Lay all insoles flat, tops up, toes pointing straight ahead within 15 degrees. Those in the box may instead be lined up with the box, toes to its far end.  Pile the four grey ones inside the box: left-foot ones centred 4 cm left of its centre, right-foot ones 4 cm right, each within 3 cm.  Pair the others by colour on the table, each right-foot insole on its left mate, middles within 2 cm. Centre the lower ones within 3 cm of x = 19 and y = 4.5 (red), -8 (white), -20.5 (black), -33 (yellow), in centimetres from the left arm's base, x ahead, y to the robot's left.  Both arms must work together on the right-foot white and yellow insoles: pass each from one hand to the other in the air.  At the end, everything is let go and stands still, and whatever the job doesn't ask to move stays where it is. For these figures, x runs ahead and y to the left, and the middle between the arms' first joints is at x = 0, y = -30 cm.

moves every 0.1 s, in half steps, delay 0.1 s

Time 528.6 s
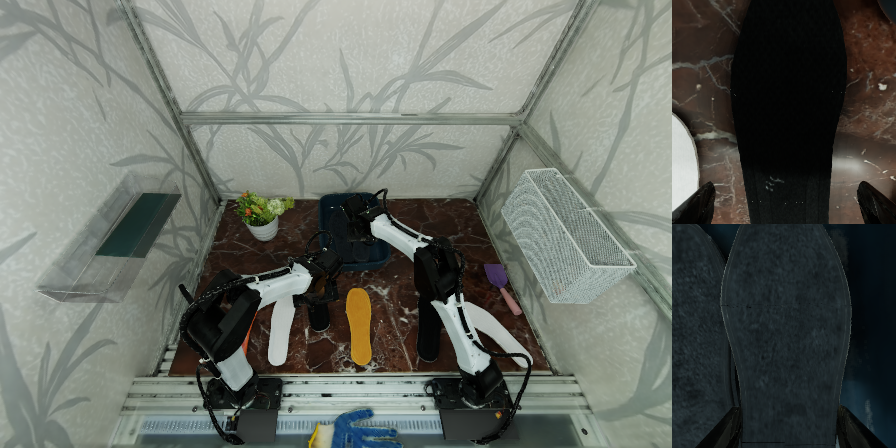C550 R521708405505588547600497495061 L479710345497598521599500516090

R498534499497502510490
R500524500498502508490
R501518498499502506490 L501516498
R504520495497502505490 L501532498
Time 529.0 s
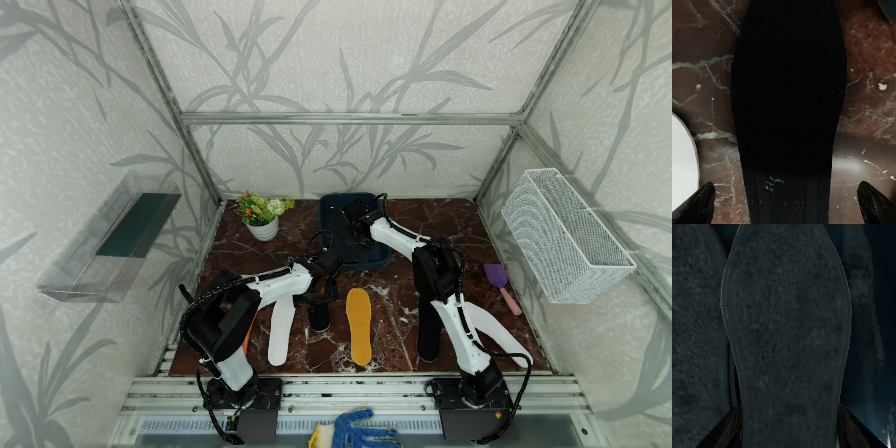C550 R520710406503587549600499496061 L479711345497598521599500516090

R507518495496502505516 L501538498
R507514495496502505516 L498538495
R507498495496502505513 L497530496
R508482493495502502500 L499522497
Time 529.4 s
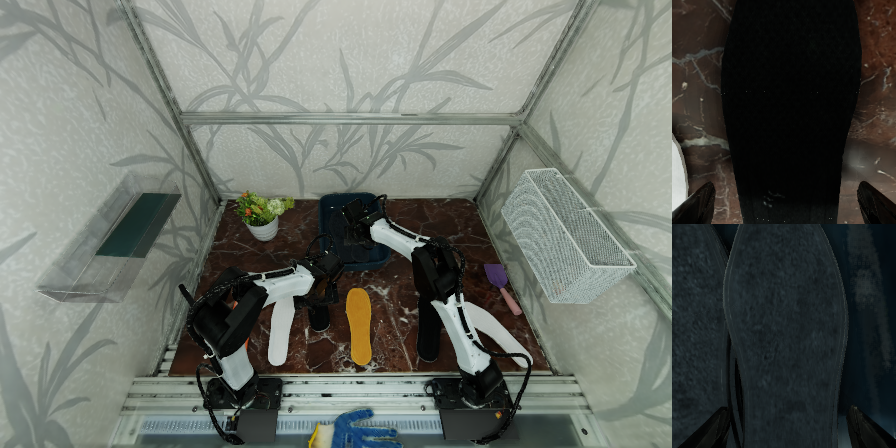C550 R520711406502587549600500496075 L479715344496598519599501516090

R503458475 L498520499
R498436457 L497520496
R497434461 L495518496
R500420449 L496518494
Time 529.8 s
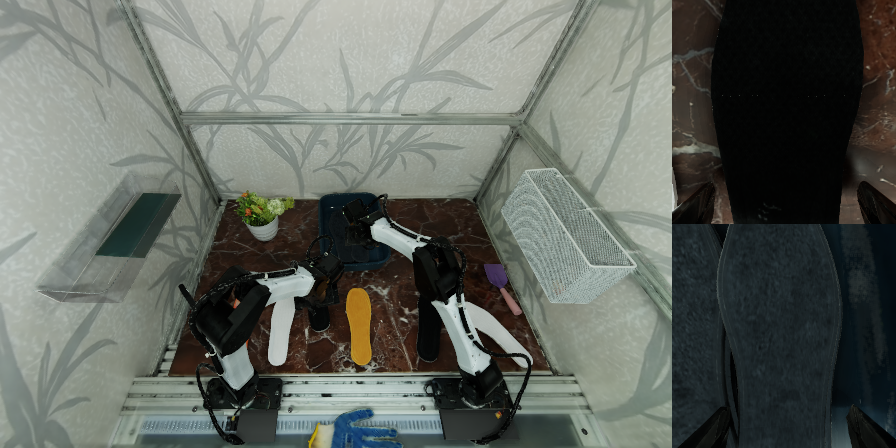C550 R521708403503588547600499495075 L479717345497598520599500516090

R502420436498500504500 L495516493
R508428424495500502500 L495516493
R521432419491498500500 L493516492
R533438418488494501500 L494516495
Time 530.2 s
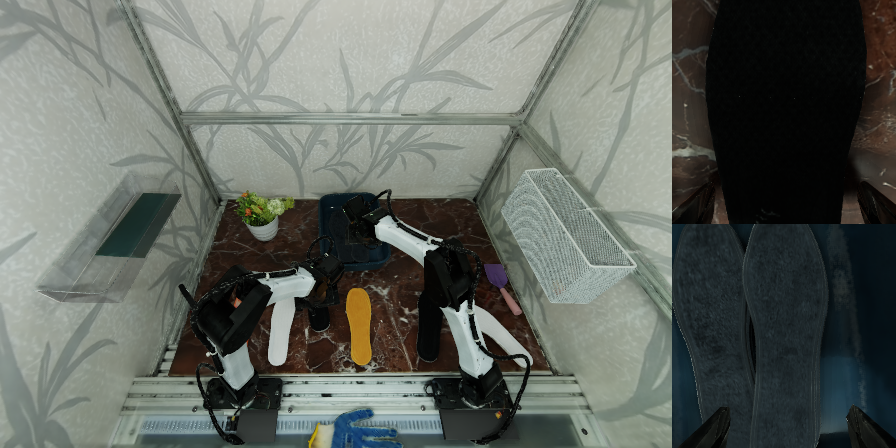C550 R521697395501588547600500497075 L480717345497598520599500516090

R542448416485492499500 L494516495
R555466418482488500500 L494516495
R566478423480486499500 L494516495
R572490424479482499500 L494516495
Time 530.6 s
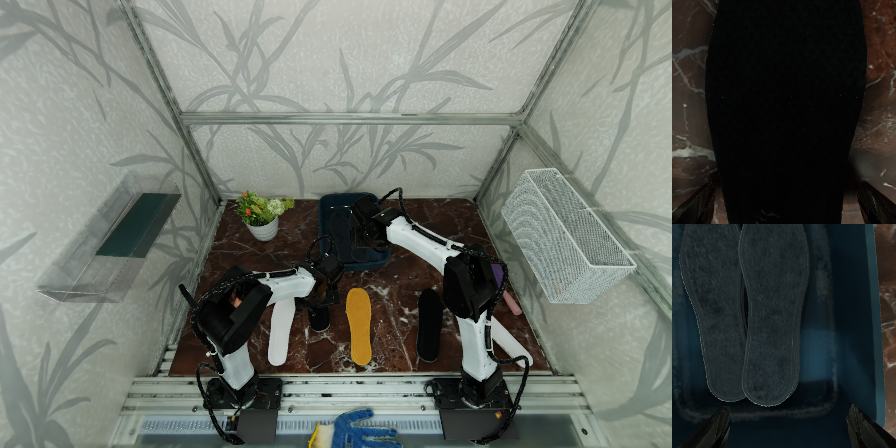C550 R527690384499591542600500501075 L480717345497598520599500516090

R579496432479482499500 L494516495
R580502434479480499500 L494516495
R578504435479478499500 L494516495
R576508434477476498517 L494516495500500500461
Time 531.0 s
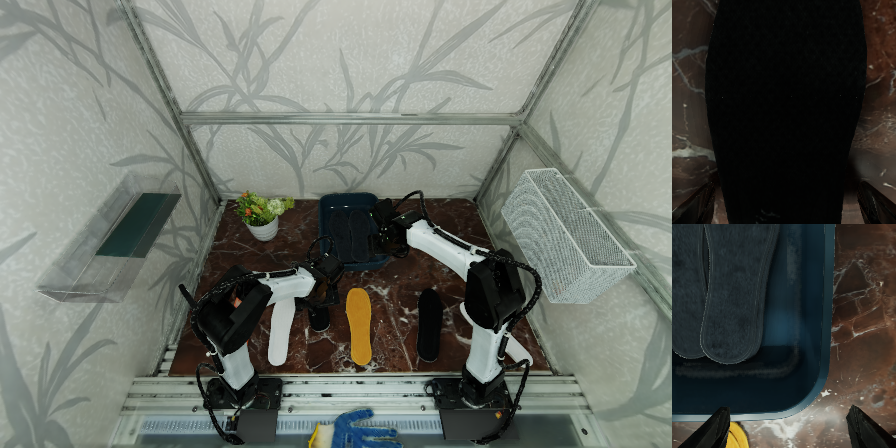C550 R540691376498594533600499507075 L480717345497598520599500516090

R576508434477474498517 L494516495500500500461
R575510432474472499509 L496516494500500500479
R576512430474472499500 L497516492498500499486
R575512427472472498500 L497516492498500499486
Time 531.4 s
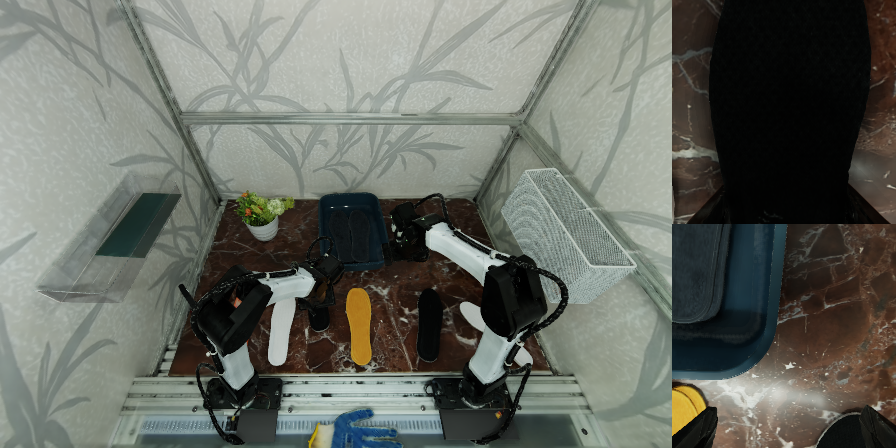C550 R554693368498597523598498518092 L479717345496598521599501516066

R574512424473472496500 L496516494498500499486
R574512424473472496500 L497506492
R573514422471472495500 L497494492
R575514423471472495500 L497484492
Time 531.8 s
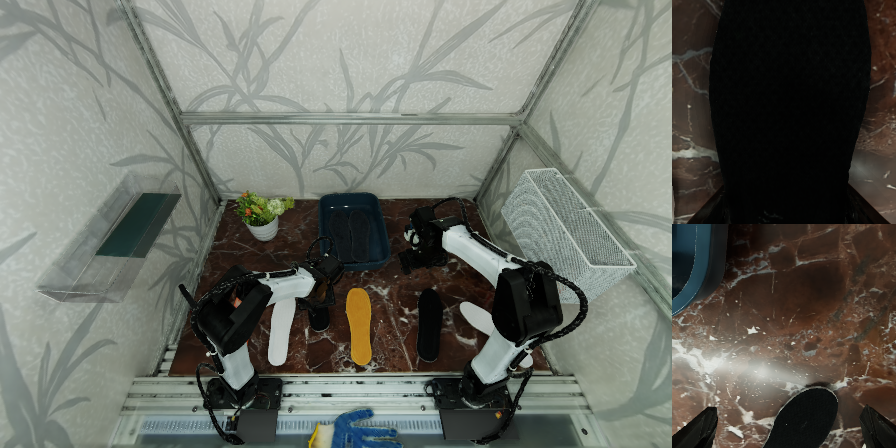C550 R565695361499599513596497527092 L479717345496598521599501516066

R574516420471472495500 L493472488
R573516417471472495500 L490458484
R572514419471472495500 L486446482499498497490
R571514421473474496500 L485436475
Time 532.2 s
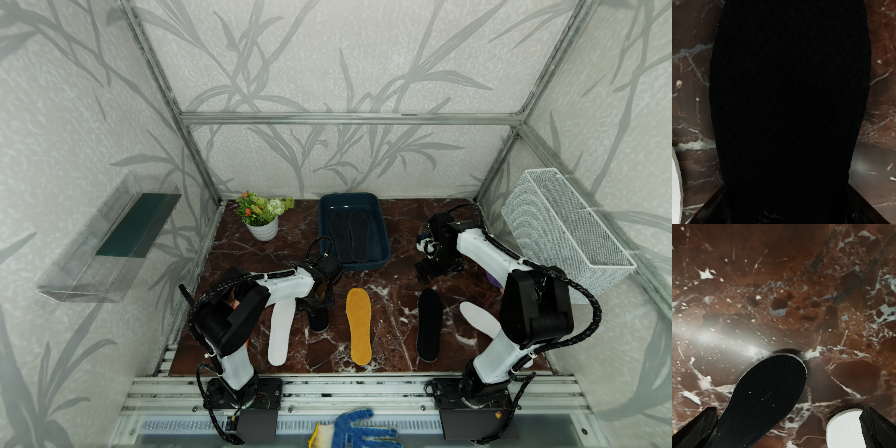C550 R578698354502600503593497536092 L478715343496598520599501516066

R574514420474474494500 L486434469
R573514417472476493500 L484434464
R574514420475476492500 L495448451498504499490
R574516420475476492500 L503464442498508499490
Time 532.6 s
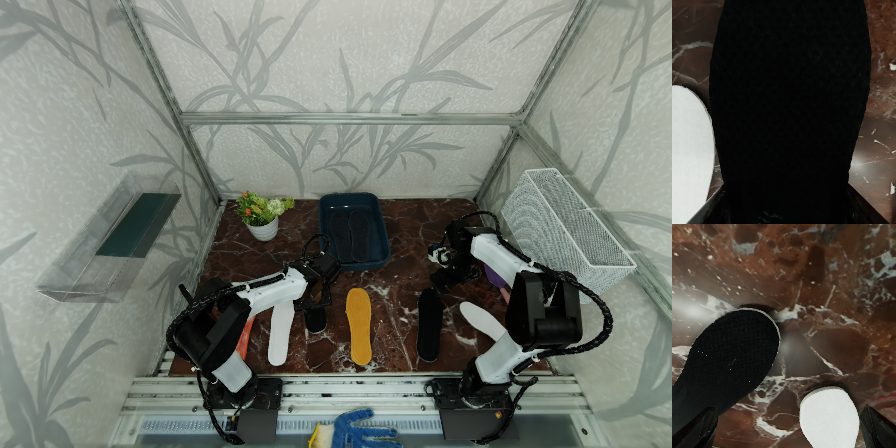C550 R591701345506600493589498545092 L477706338497598521599500515066

R574516420477478493500 L509476435497512501490
R573516422477478493500 L508494433497514501490
R568516426480480495500 L506504436497514501490
R558516435482480496500 L506510445499512502490
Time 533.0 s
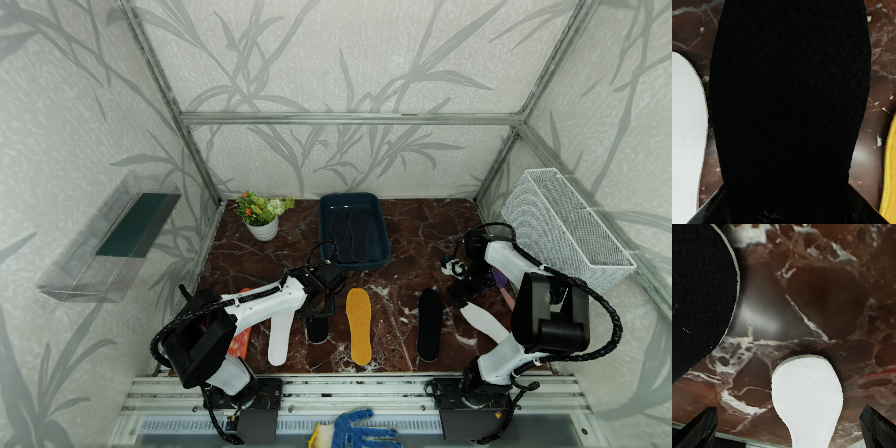C550 R602704337510598486586498551092 L480705330498598520600500507066

R547514443486484498500 L508510460500508500490
R536512453489486499500 L509508471504506497490
R529510458491490500500 L507506481504502495490
R523508462493492501500 L507504486504502495490
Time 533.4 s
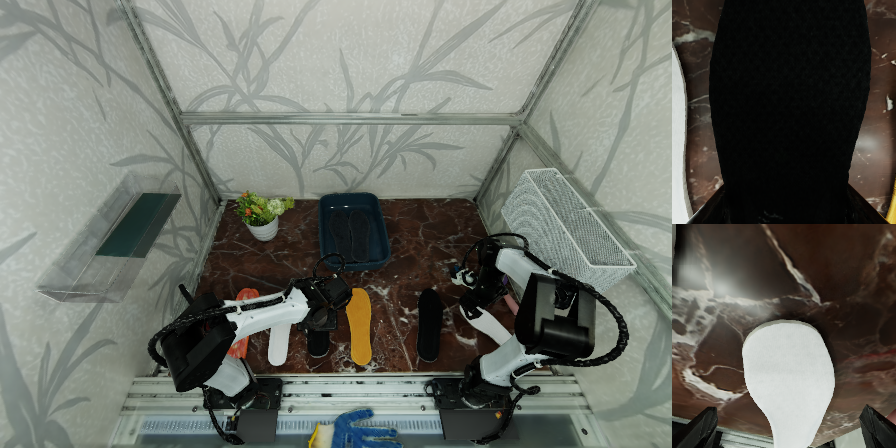C550 R609707332513598483584498555092 L482708323498598519600502501066

R516506466493492501500 L506500492504500495490
R511506468493494501500 L505498494506500496490
R507508468492496503500 L503502495
R507508468494496504500 L499504493
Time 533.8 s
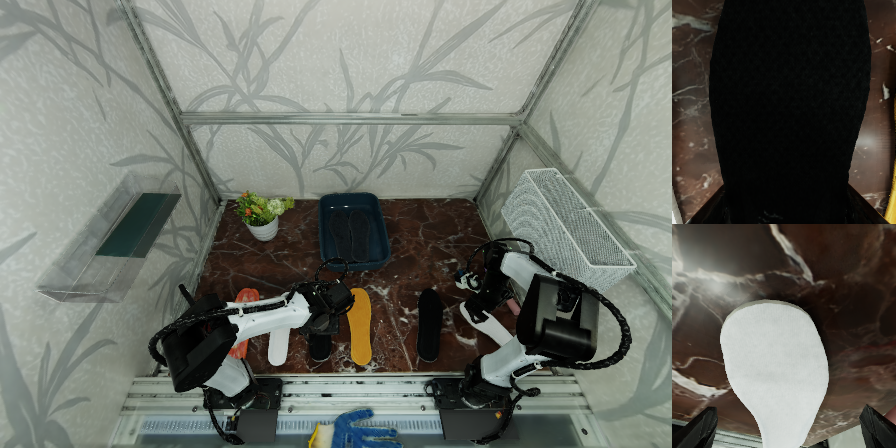C550 R613708330515597483582497557092 L484709321500598519600500500066

R505510467494498504500 L497504496
R504508469494498504500 L497504496
R500504473494498504500
R496500476494498504500 L495500502
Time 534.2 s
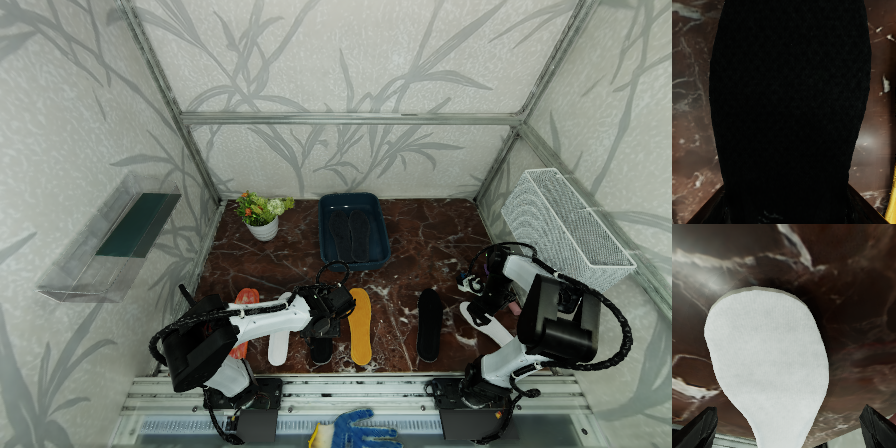C550 R615710329515597483582497557092 L485710320500598519600499500066

R494500475494498504500 L494498504
R492500474491500505500 L492498503
R491500472491500505500 L492498503
R491498472491500505500 L492498503
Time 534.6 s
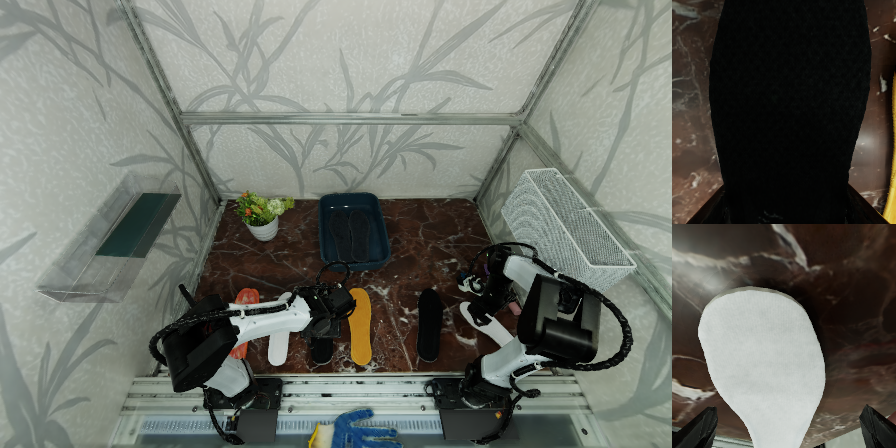C550 R615710329515597484582497558092 L485710320500598520600499501066

R492498474491500505500 L492498503
R492498479494500504500 L495496502
R494498488 L498496504
R495500493 L501494503
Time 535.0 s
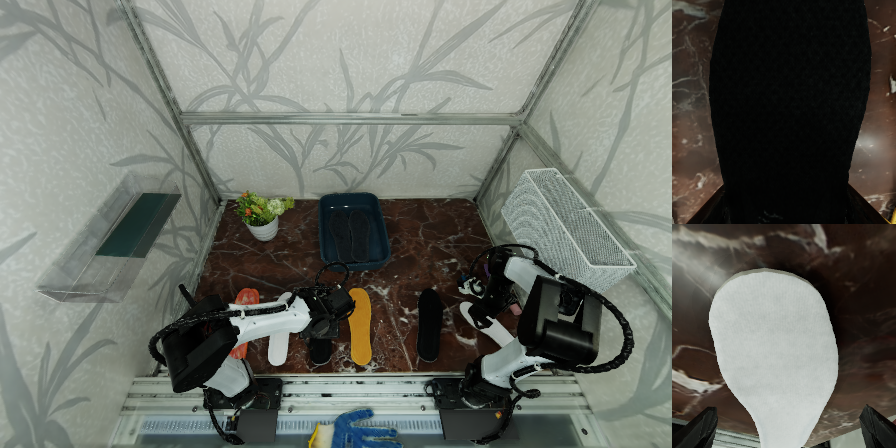C550 R614710326514597481582500558092 L483710321499598521600500501066

hold
hold
hold
hold
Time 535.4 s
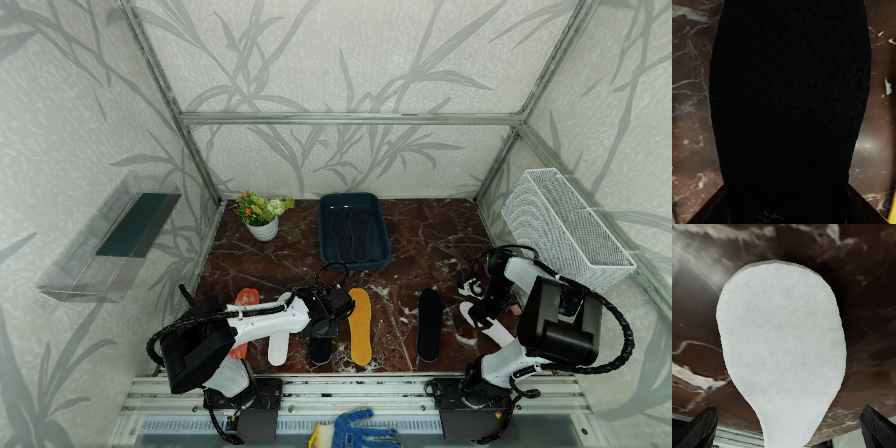C550 R614709326514597480582500558092 L484710321500598521600500501066

hold
R499518502 L500516500
R499536502 L501532503
R500542504 L501540503
R500540509 L503542504
R502530514 L503532504
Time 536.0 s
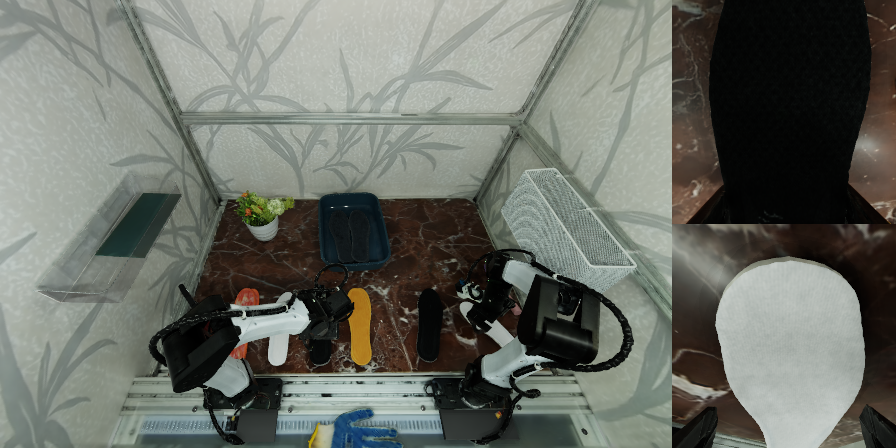C550 R613714324514597479582501558092 L483714320500598521600500501066

R503524512 L505522504
R504522511 L504516502
R503522508 L502514501
R501522507 L498514499496502503516
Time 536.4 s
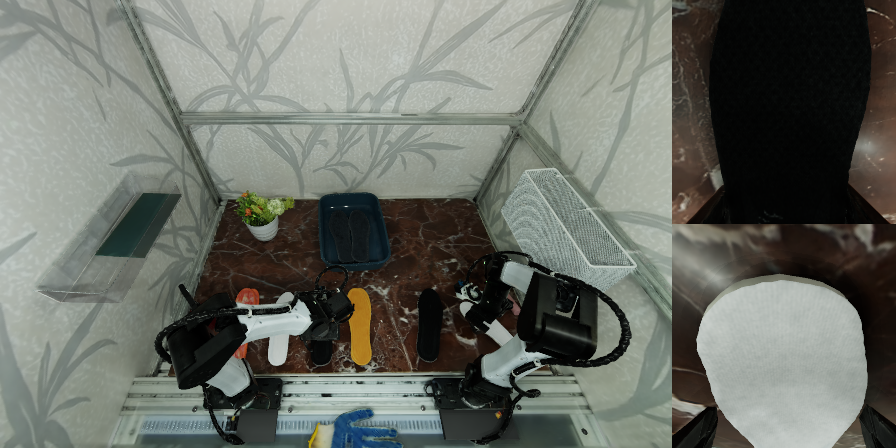C550 R614716325514597480582500558092 L484715321501598522600499501066

R501522507 L496514498496502503516
R501518507 L496498498496502503513
R499516506 L495482497
R500514504 L507462495503500504500
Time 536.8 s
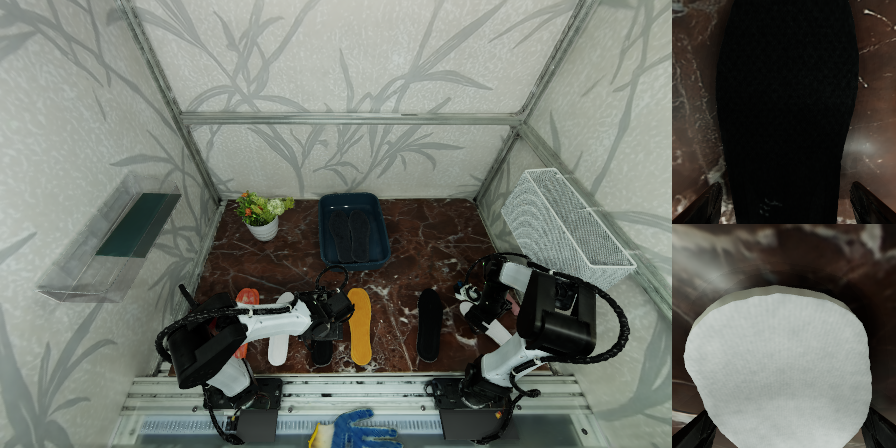C550 R614717325514597480582500558092 L484715321501598522600499501081

R500514504 L520444492511500501500
R502514505 L536430489521500499500
R500516504 L543430480527500500500
R500516504500502500471 L541438480530496501509
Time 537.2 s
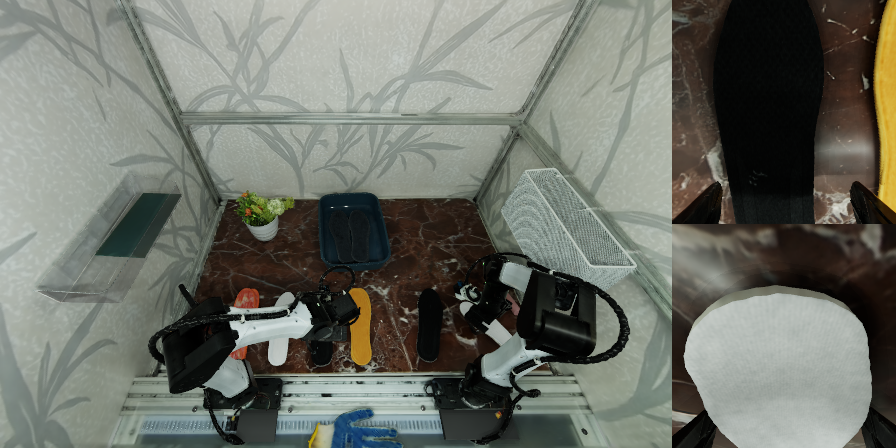C550 R614717325514597480582500558092 L489707318502596529600498498081

R500516504500502500471 L537446482534492503509
R498512504499502502484 L535452483535490501505
R498512504499502502488 L536456486537488502500
R498496504499502502488 L536462484536488504500
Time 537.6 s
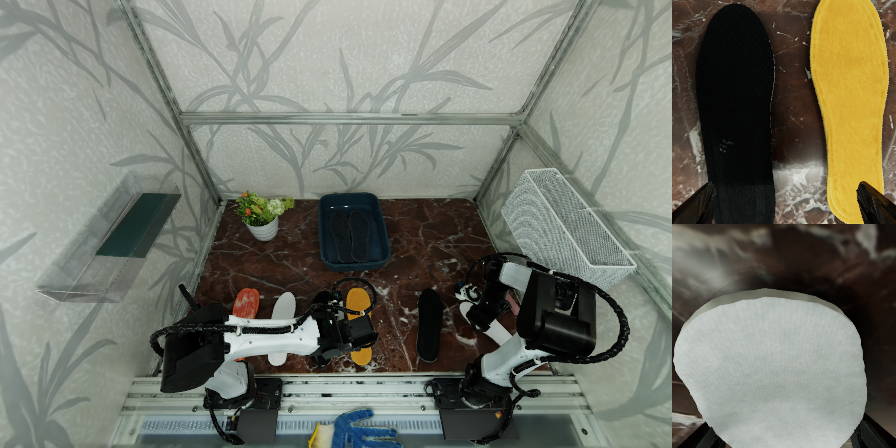C550 R614717326515597480582499558076 L497700313504590544600497496090

R498480504499502502488 L538466485538488505500
R483454503 L536468484536490504500
R469430505 L534470485534490503500
R470432508 L521476492527490504500
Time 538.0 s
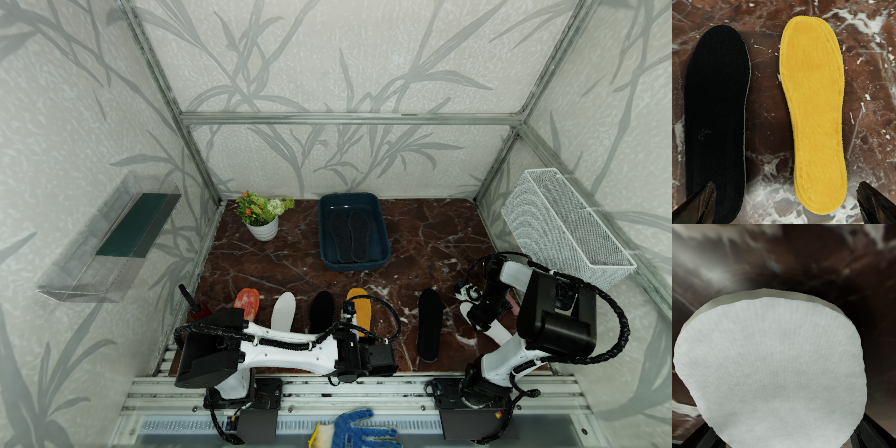C550 R613713325515597479581500558076 L505696308503582557600498498090

R454432504502506501490 L515478496522492504500
R444436497499512502490 L512480497520492505500
R430430498498516504490 L515482492518494504500
R449442500499516502490 L512486493513496504500
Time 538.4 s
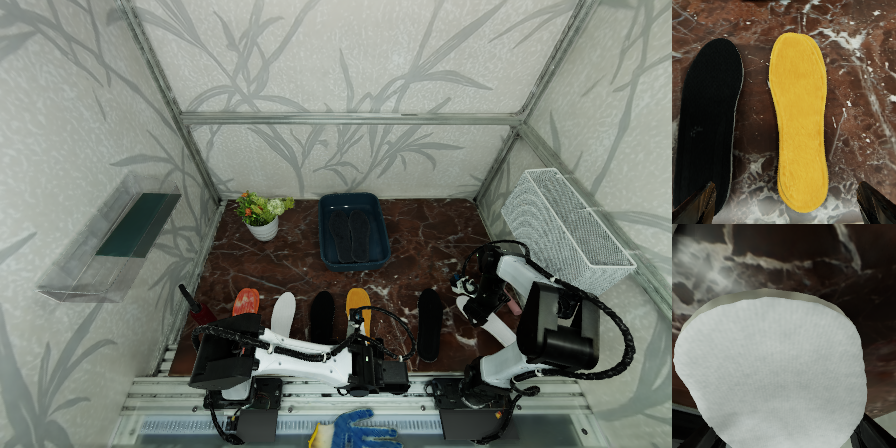C550 R605704327515597480581499558076 L509694306502577564600497500090

R441454498499520502490 L506488496511498505500
R428464497497524501490 L504488497510498507500
R411464500499526502490 L507488495510498507500
R432468503501524503490 L507492495508500506500
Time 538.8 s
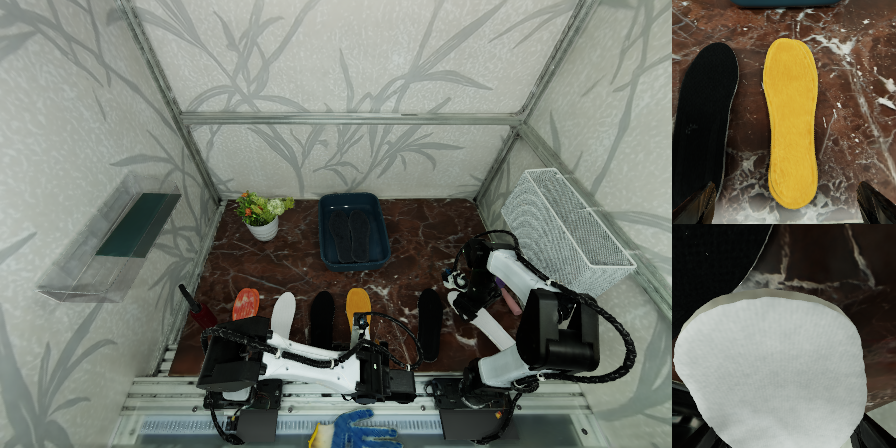C550 R595699327514597479584500554076 L511693305502574567600497501090

R432476503501528503490 L500494500507500508500
R426482502501530503490 L494496504505500507500
R409486505502530501490 L494496504505500507500
R429490506499526502490 L496496503505500507500
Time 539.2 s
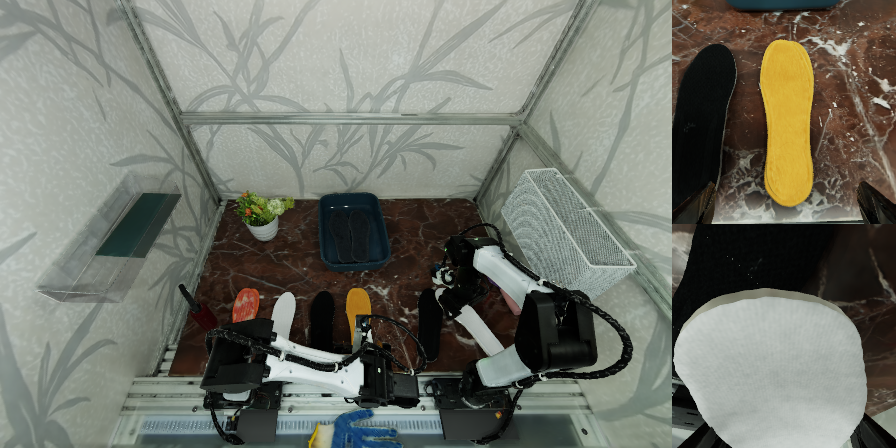C550 R584697327512597479588499547076 L512692305502574568600497501090

R429492504499530502490 L496496503505500507500
R424494506499532502490 L497498501504500506500
R408494507500532500490
R426494507499528502490
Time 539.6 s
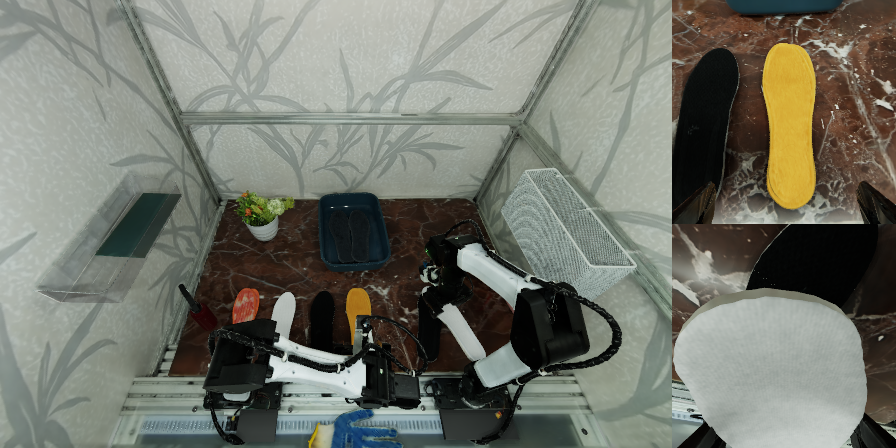C550 R573697328510597478592499538076 L511692305500572569600500501090

R427496505499530502490
R422496505499532502490
R406496506500532500490
R424496506499526502490
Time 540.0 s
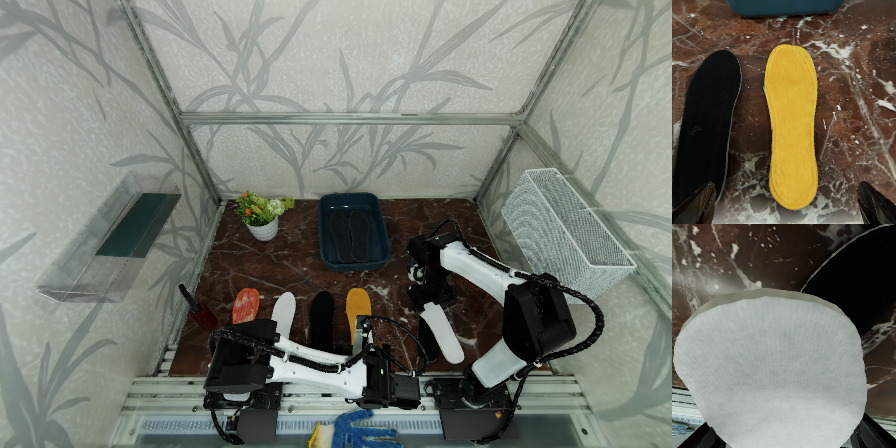C550 R560697328508597476596499528076 L511692305499572569600500501090

R427498505501528503490
R421500507502530501490
R405502508502530501490
R421502509501524503490
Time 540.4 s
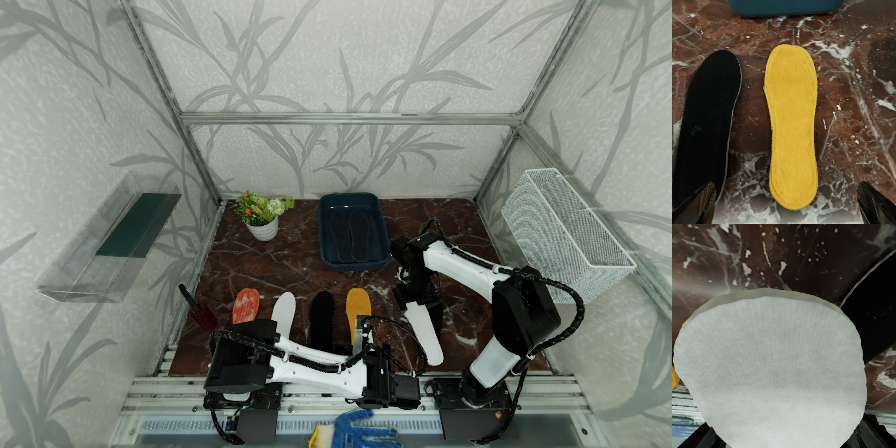C550 R549698328506597475598498519076 L511692305499572569600500501090

R421502509503526504490
R418502509503526504490
R400504510503526504490
R418504509503520504490
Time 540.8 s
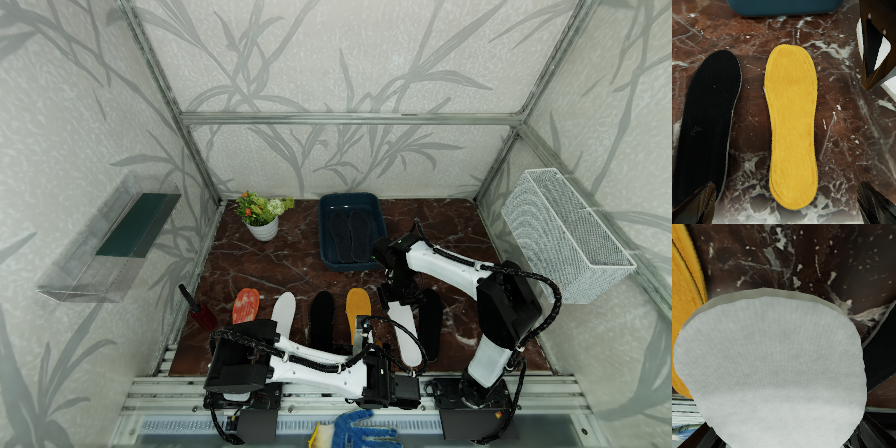C550 R539698328504597476599498511076 L511692305499572569600500501090

R419504508501520503490
R420502506501518503490
R412502507501516503490
R435502502501512503490
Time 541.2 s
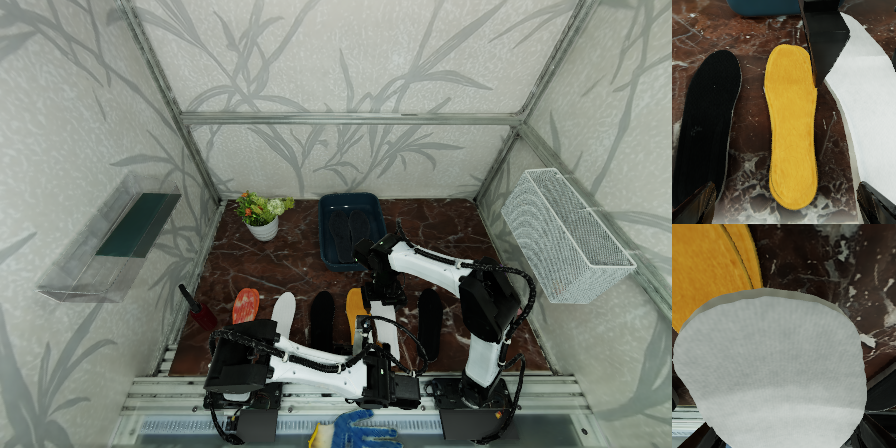C550 R527699329502597476600499505076 L511692305499572569600500501090

R446502501500510500490
R453500502500508500490
R447500504500506500490
R453500500
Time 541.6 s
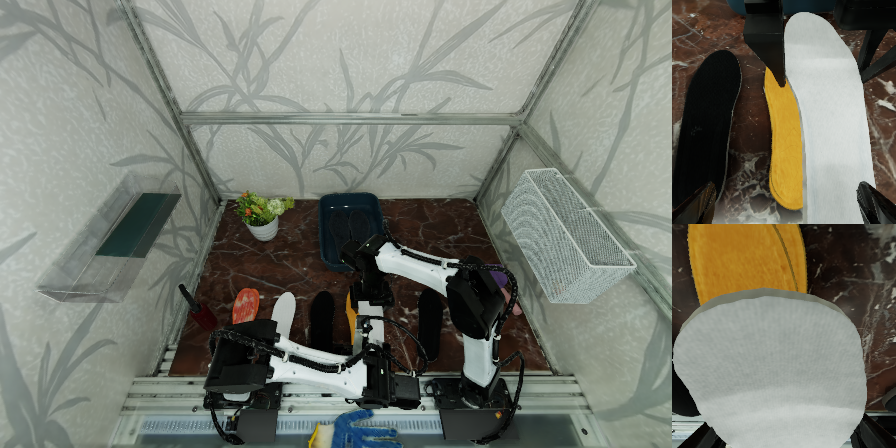C550 R520700329501597477600500502076 L511692305499572569600500501090

R466500497
R473500496
R475500497
R472500498
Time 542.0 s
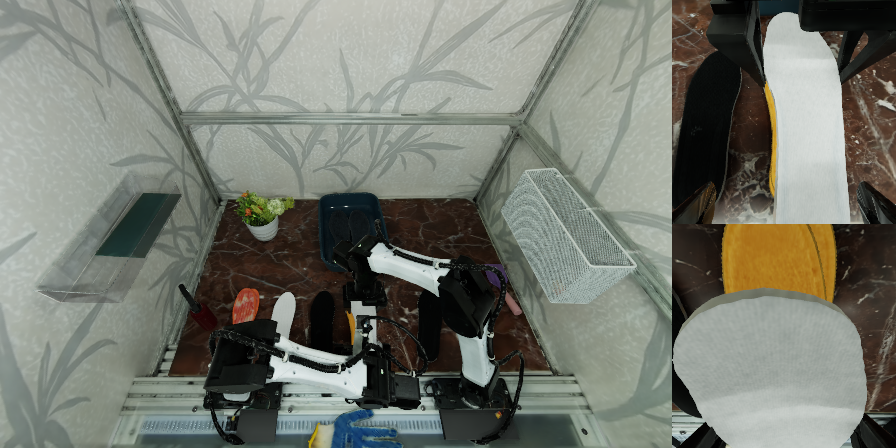C550 R516700329501597477600499502076 L511692305499572569600500501090

R470500497
R470500497
R478500496
R484500497
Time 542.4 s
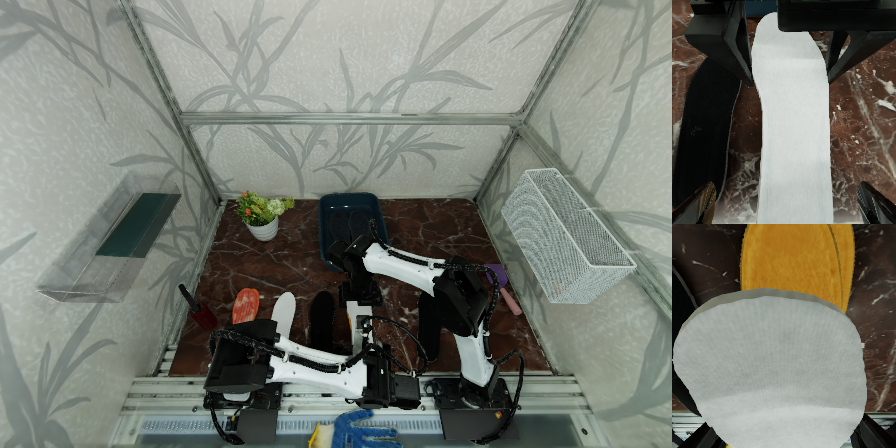C550 R513700329501597477600500502076 L511692305499572569600500501090

R491500496
R490500497
R490500497
R490500497
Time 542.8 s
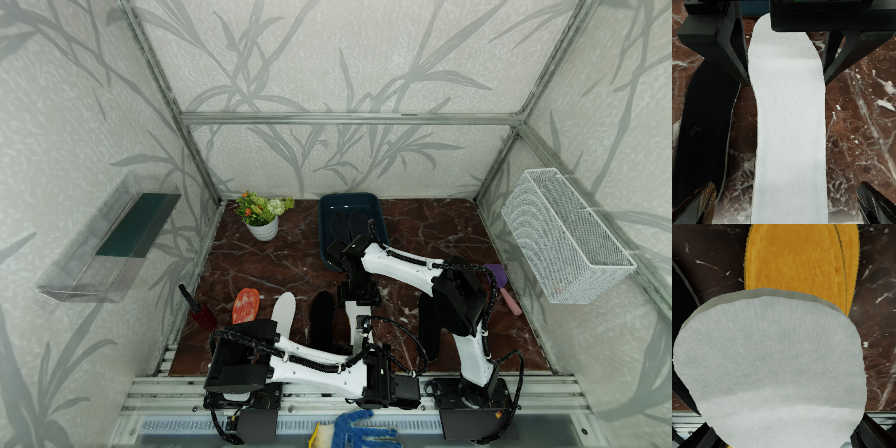C550 R513700329501597476600499501076 L511692305499572569600500501090

R495500497
hold
hold
hold
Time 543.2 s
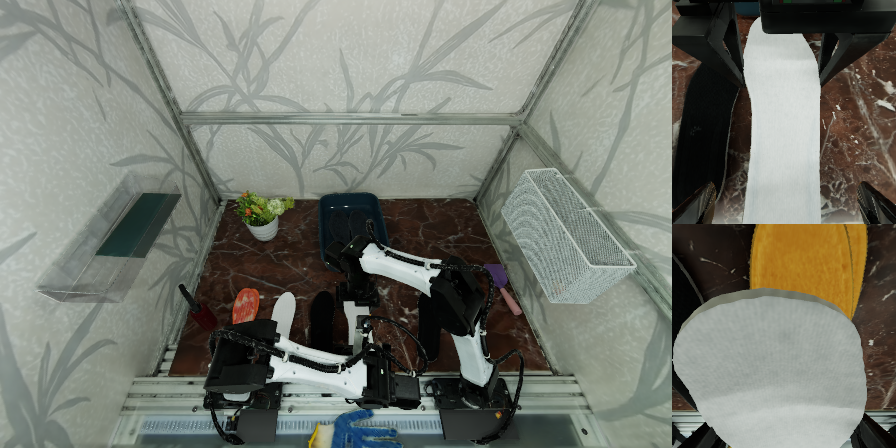C550 R512700329501597476600499500076 L511692305499572569600500501090

hold
L500508513
L503516526502500501500
L501528536
L496534540
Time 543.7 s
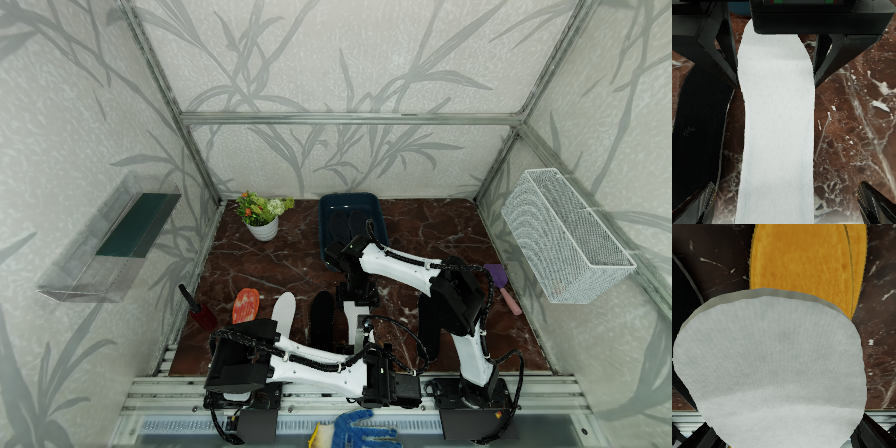C550 R512700329501597476600499500076 L513693306501572569600498501090

L492534536505502504500
L495524524
L496520522
L496516522
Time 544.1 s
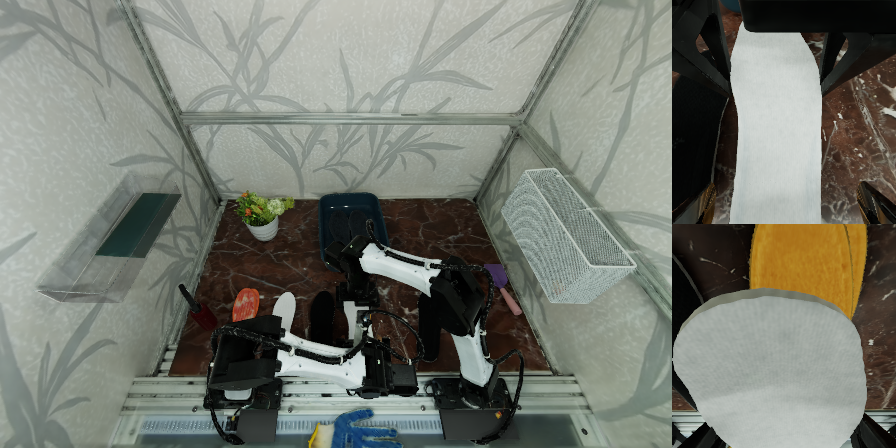C550 R512700329501597476600499500076 L513697310501572569600498501090

L492518525
L491518524504500506500
L490516522504500506500
L490514522504500506500
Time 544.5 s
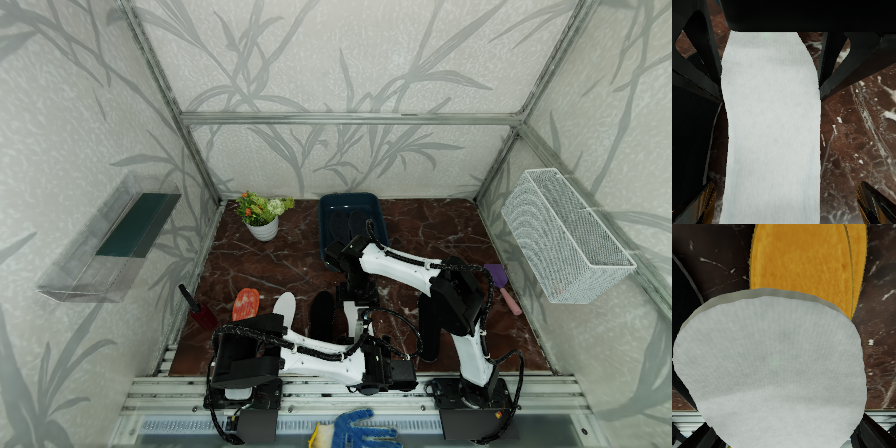C550 R512700329501597476600499500076 L513699312501572569600498501090

L489514519505500504500
L488514516505500504500
L487512514504502506500
L487508514504500506500
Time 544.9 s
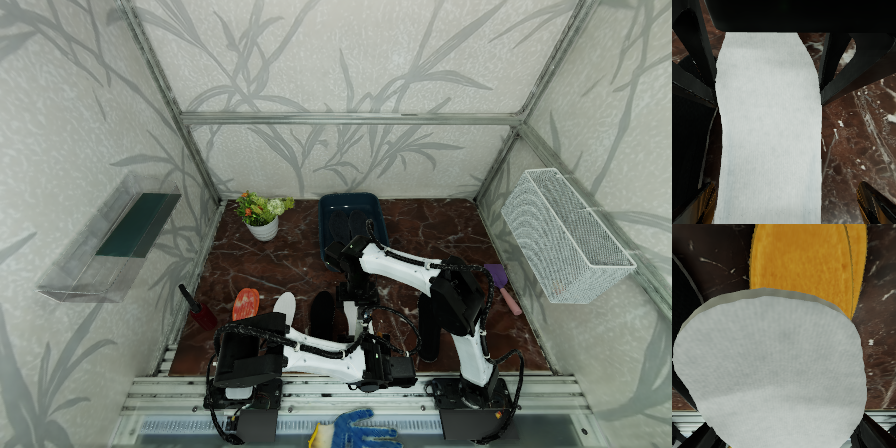C550 R512700329501597476600499500076 L514700313501572569600497501090

L485506513504500506500
L486506511504500506460
L486506511504500506460
L489504510503500504474
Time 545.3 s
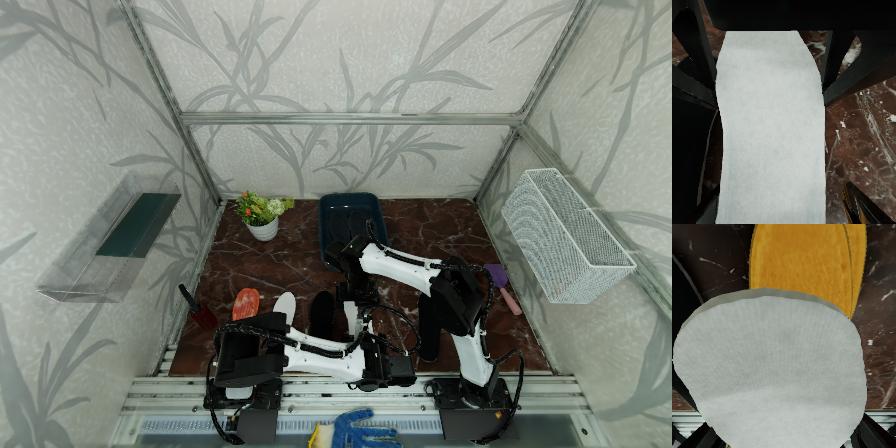C550 R512700329502597477600498501076 L512701314499572570600500501057

R496498498 L498500508503500499489
R496498498 L499500506503500499489
R498498495 L501498503501500498489
R498498495
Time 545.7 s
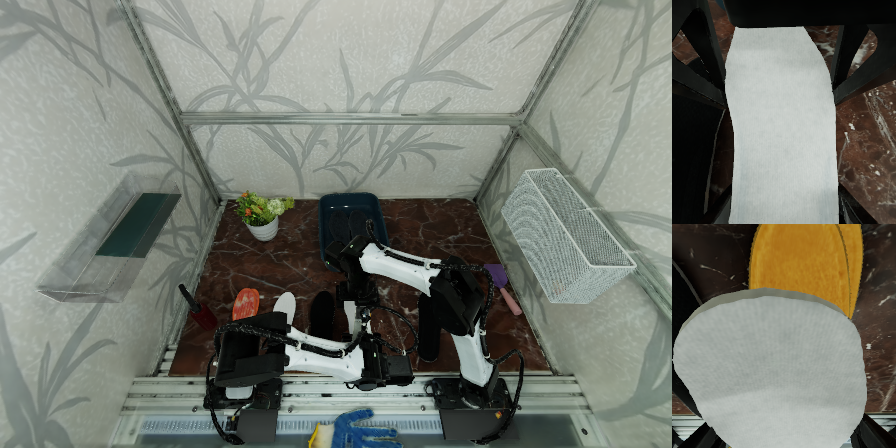C550 R512700330501597477600499500076 L512701314499571570600501500057

R498498495
R498498495
R498498495
R499498493
R498498495
R499498493
R498498495
R498498495
R498498495
R500498496
R501498494
R501498494
R501498494
R501498494
R500498496
R500498496
R500498496
R500498496
R500500496
R500500496
R500500496
R500500496
R500500496
R500500496499500502518
R500498496499500502518
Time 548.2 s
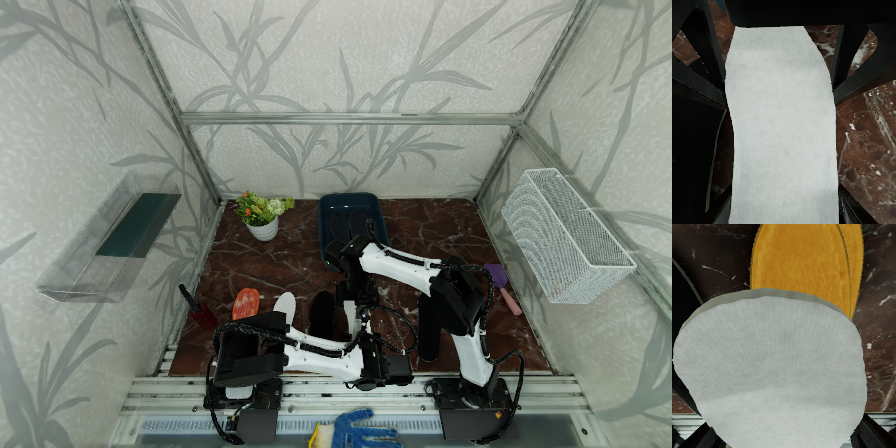C550 R512700329501597476600499500079 L512701314499571570600501500057

R500500500500500500514
R508506521512498497500 L497500496
R510498536518498495500 L498500495
R511488541518498495500 L498500495
